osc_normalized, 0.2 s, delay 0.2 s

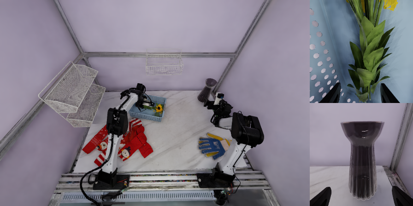R 530 -411 135, 100 0 -6, 0 -100 0, 91. L 554 146 43, 38 -13 -92, -86 32 -40, 58. Camera -55 57 795, 63 -1 -77, -2 -100 1

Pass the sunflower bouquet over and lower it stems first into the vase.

[0.000, 0.000, 0.000, 0.000, 0.000, 0.000, -1.00, -0.001, 0.000, 0.003, -0.004, 0.009, -0.003, -0.09]
